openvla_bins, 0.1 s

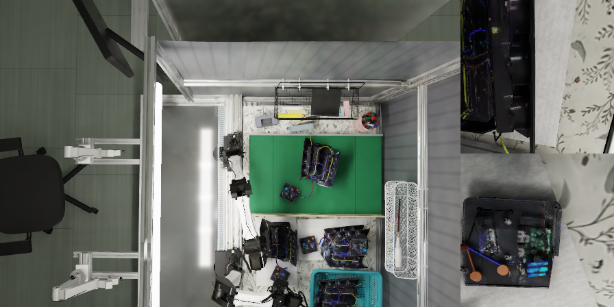R 244 662 1852, 16 10 98, -37 93 -4, 51. L 133 434 1792, 21 17 96, -98 11 19, 34. Camera 1993, -2 -3 -100

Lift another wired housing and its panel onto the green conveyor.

126 128 129 128 128 129 145 127 130 129 128 129 128 96
